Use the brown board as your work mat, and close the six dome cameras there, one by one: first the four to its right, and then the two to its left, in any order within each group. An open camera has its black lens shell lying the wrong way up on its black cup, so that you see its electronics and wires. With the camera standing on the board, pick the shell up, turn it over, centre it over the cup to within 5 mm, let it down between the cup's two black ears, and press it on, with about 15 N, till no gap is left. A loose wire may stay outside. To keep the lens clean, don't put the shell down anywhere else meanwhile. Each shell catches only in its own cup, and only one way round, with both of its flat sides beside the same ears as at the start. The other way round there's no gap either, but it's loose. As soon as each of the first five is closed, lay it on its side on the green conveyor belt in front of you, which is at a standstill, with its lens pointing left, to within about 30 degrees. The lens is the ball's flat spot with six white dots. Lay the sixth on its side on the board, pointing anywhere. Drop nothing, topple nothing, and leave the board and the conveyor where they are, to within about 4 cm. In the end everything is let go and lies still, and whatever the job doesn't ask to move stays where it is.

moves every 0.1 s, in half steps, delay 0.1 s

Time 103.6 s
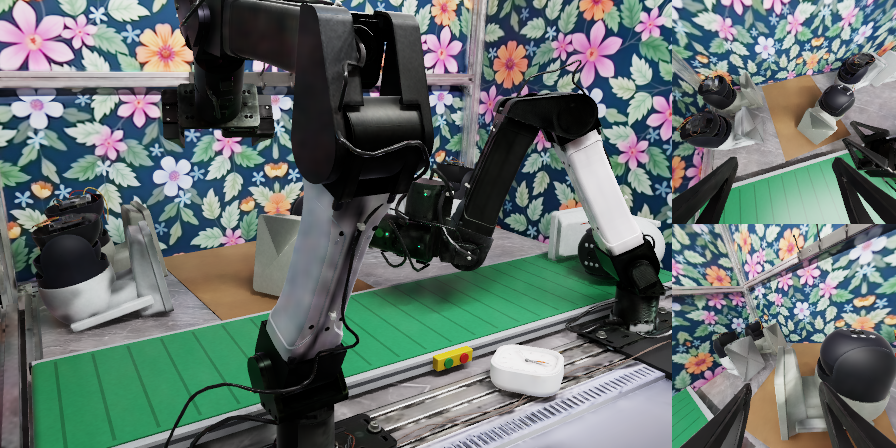C516 R495565481413492548545522586071 L456528452480558579597499525096

R502538500499500486500
R500520498499500492500
R500510498
R500504498
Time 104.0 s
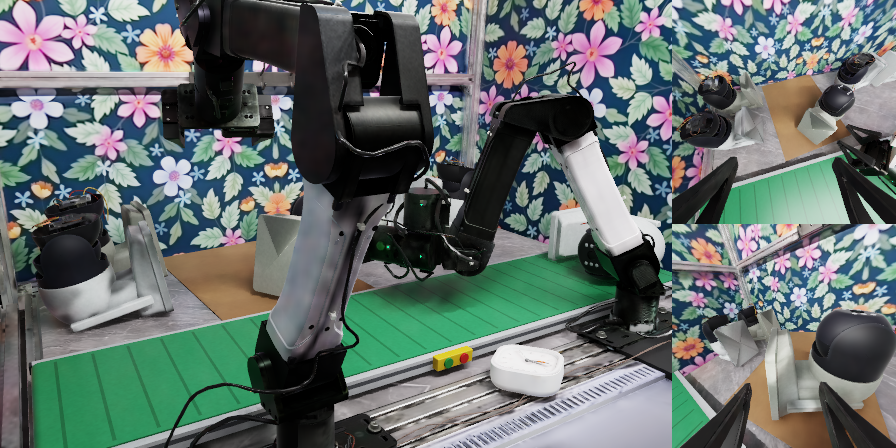C516 R495572481413500549548519586071 L456528452480558579597499525096

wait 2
R500496498
R500496498
R500496498
R500496498
R500494498
R500496500
R500496500
R500496500
R475494511
R448492521500498502500
R422492534
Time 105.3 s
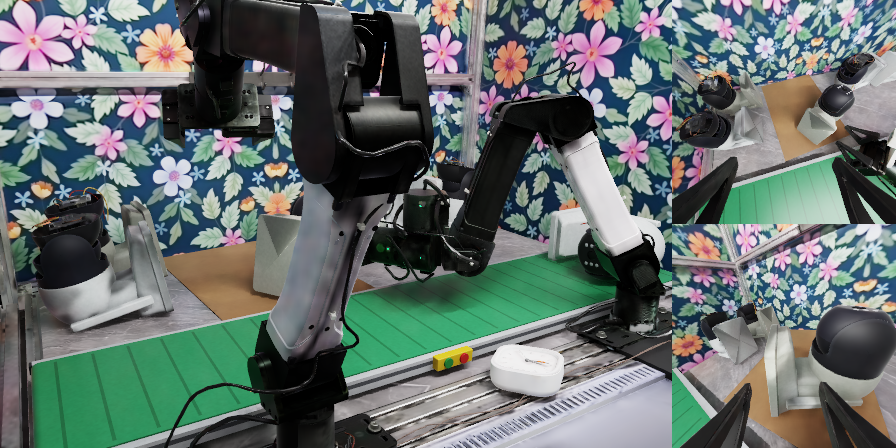C516 R494572481413501549548518586071 L456528452481558579597499524096

R413498543
R425506546
R435512539501498494500
R457514522501496494500
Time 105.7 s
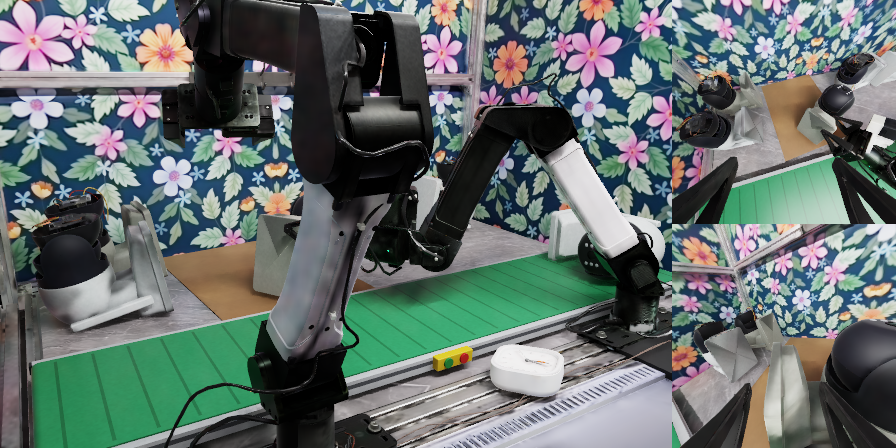C516 R482570487413498549548519586071 L456528452481558579597499524096

R475512509500496496500
R487508507500496496500
R489502507
R491500507
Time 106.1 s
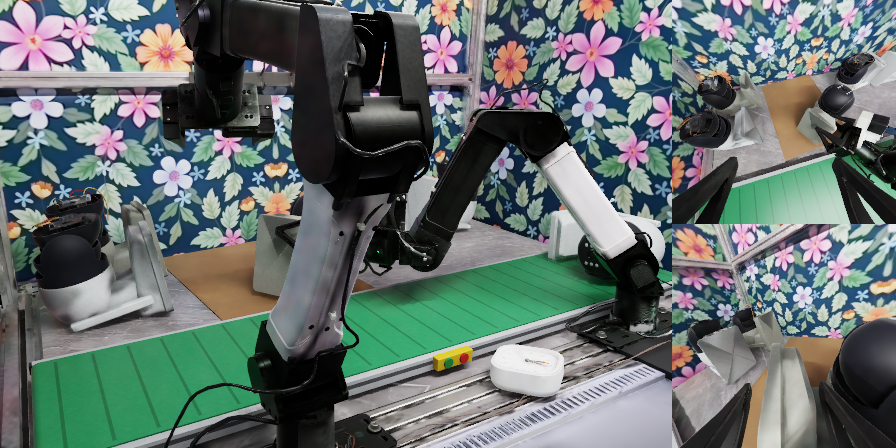C516 R479572488413499549548519586071 L456528452481558579597499524096

R491500507
R493500507
R493500505
hold
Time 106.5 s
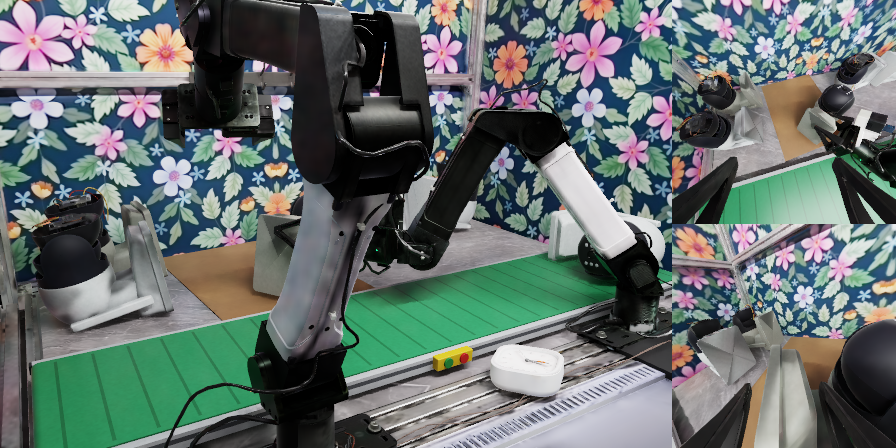C516 R478572489412500548547519586071 L456528452481558579597499524096

hold
hold
hold
hold
R502500500500500500460
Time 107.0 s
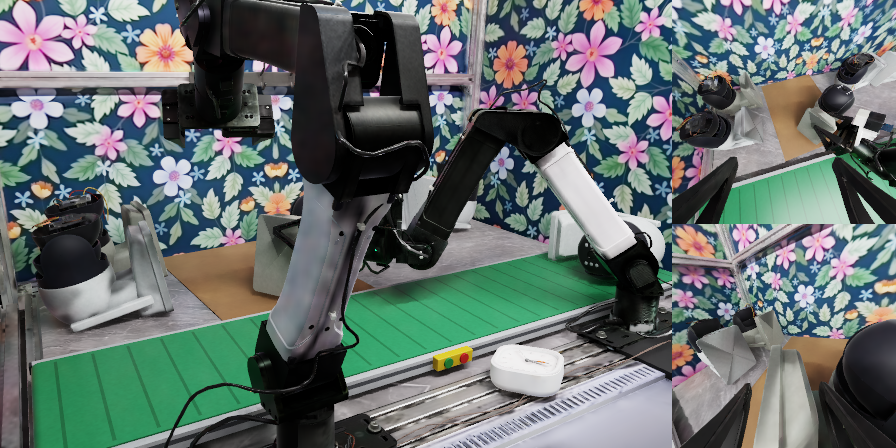C516 R478572489412500548547519586071 L456528452481558579597499524096

R500500500500500500460
R500500500500500500460
R500500498500500500461
R500500498500500500461
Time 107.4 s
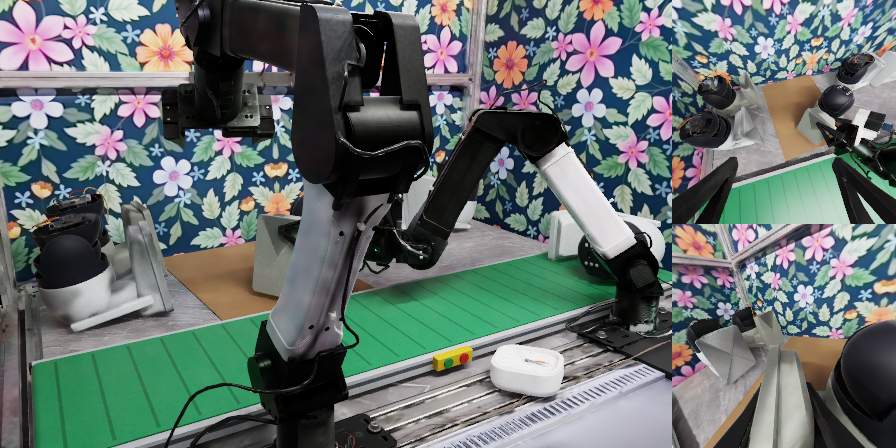C516 R478572489412500548547518586040 L456528452481558579597499524096

R500500498500500500461
R500472500501500506490
R500444500504500515490
R500418500504500515490
R500392500504500517490
R514358497507500509490
R530326497512500501490
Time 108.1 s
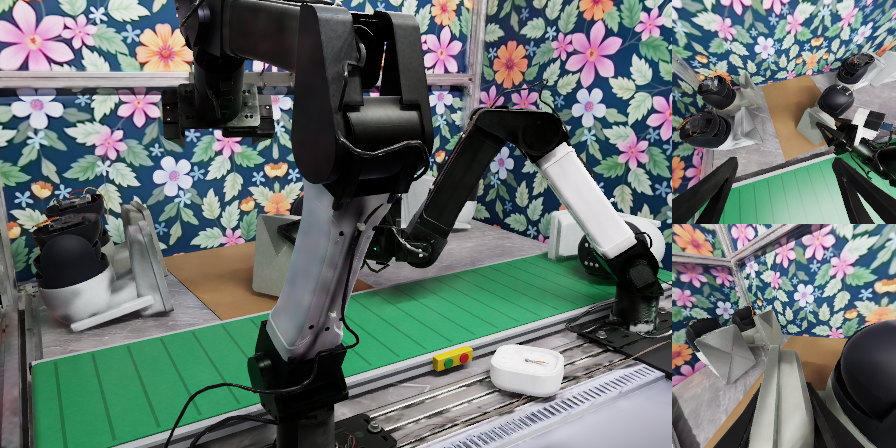C516 R478572489412503548547518586040 L456528452481558579597499524096

R572304489518494486490
R610294486525488474490
R645328479528482461490
R657374478529480451490
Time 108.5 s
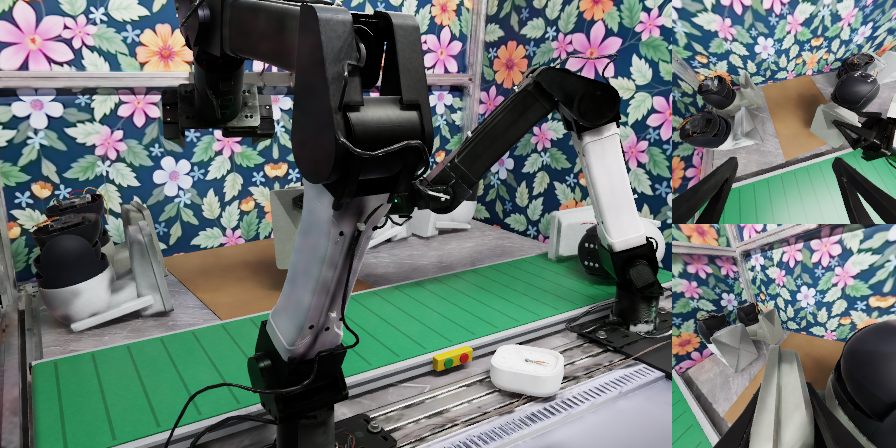C516 R488554487411516543545508589040 L456528452481558579597499524096

R664436473526474440490
R666484467524470430490
R673514462520466426490
R679522461518466425490
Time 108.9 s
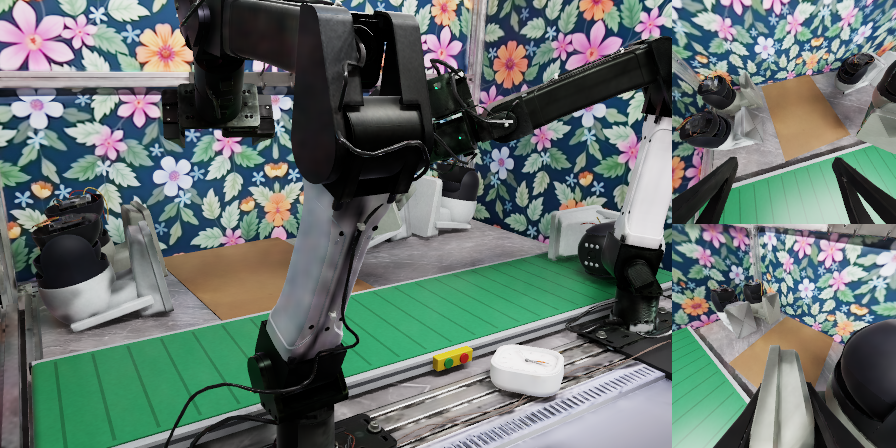C516 R512544483415540534533489594040 L456528452481558579597499524096

R681524459516464427490
R683526461516462429490
R681526463513462431490
R679522465511462435490
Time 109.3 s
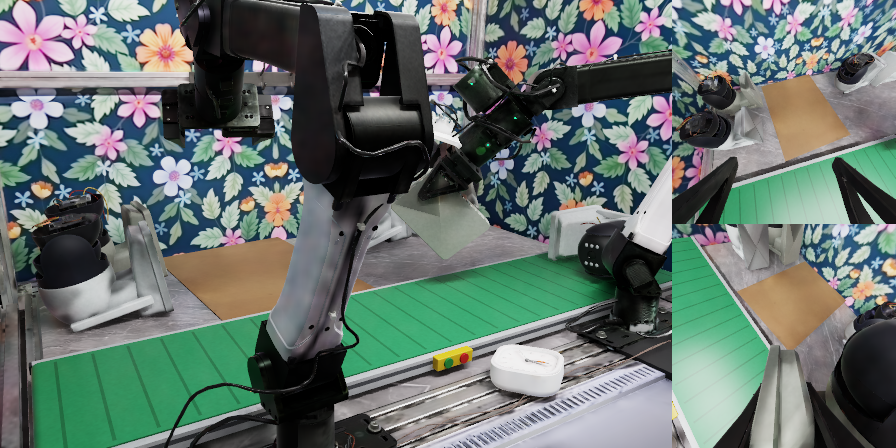C516 R544554476437575520506479598040 L456528452481558579597499524096

R677526466509462435490
R677536466507464432490
R664546471505468436490
R652550474503472438490
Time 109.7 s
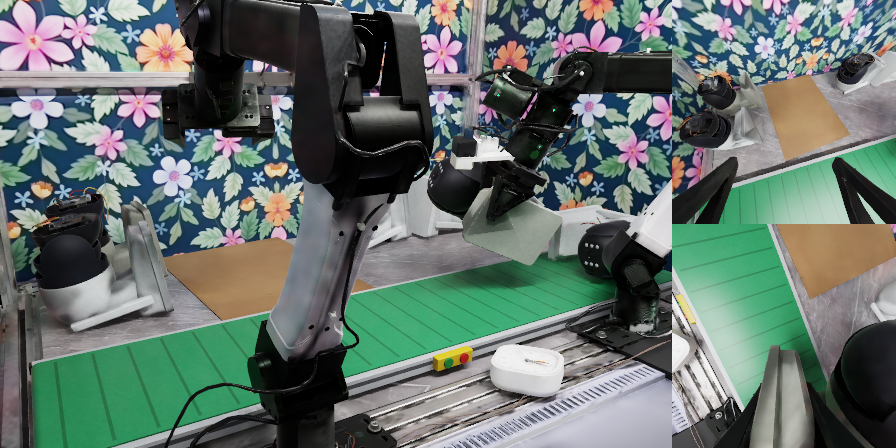C516 R567560470461592511485482597040 L456528452481558579597499524096

R629554481502478446490
R612558486501482450490
R589560491500486458490
R573560496500490466490
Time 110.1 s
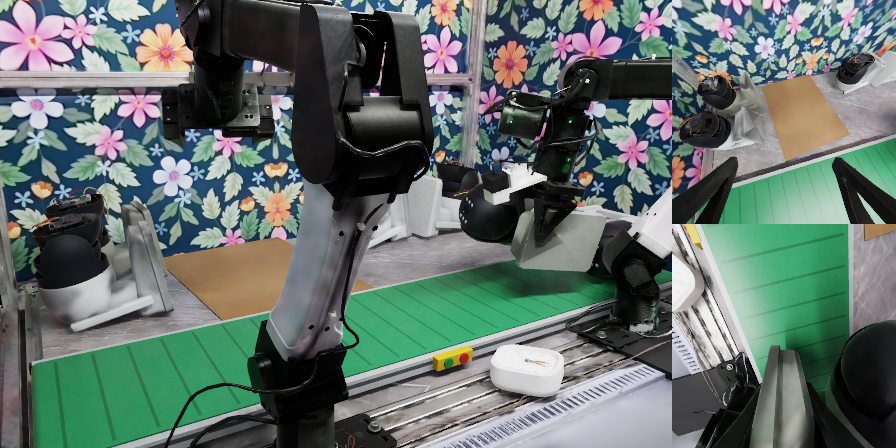C516 R584568466486599505472492596040 L456528452481558579597499524096

R553560498501492476490
R536558498502494484490
R522536502503496492490
R512516505504496498490
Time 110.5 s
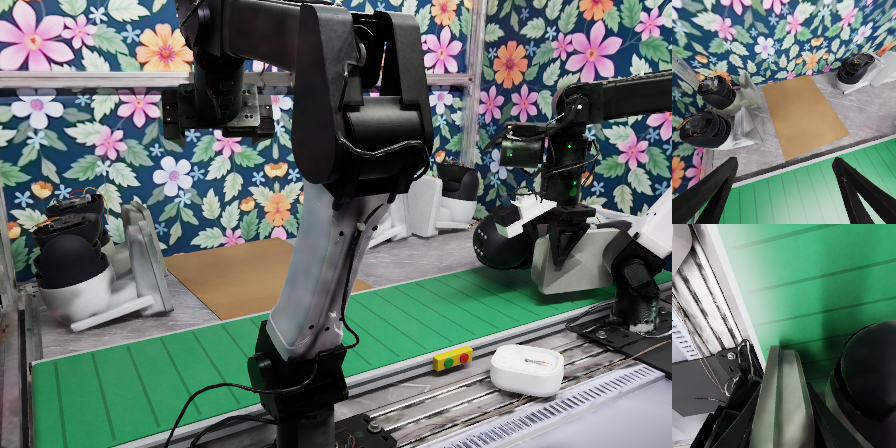C516 R590578464498600501469499595040 L456528452481558579597499524096

R509502507506498501490
R513502507506498499490
R517502506506498497490
R519502506507498495490
